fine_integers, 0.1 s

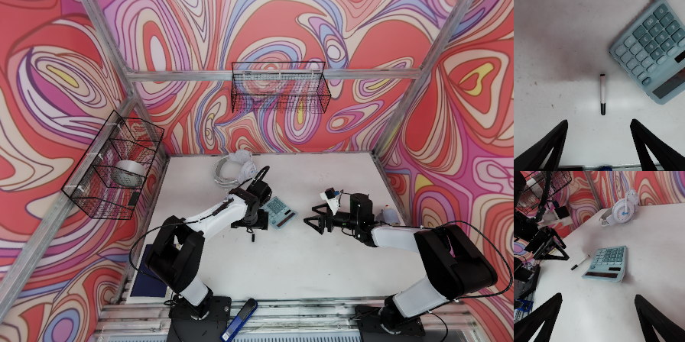R 319 -75 108, 32 88 -35, 77 -46 -45, 93. L 276 157 89, 19 0 -98, 1 -100 0, 87. Camera -106 99 869, 64 5 -77, 6 -100 -1
31879,-7509,10842,-19227,-7218,-9273,9280,27562,15711,8941,31262,146,3024,8689

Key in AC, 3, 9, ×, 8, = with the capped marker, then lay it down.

31851,-7511,10824,-19227,-7221,-9269,9280,27487,16115,10687,31223,370,4314,9262
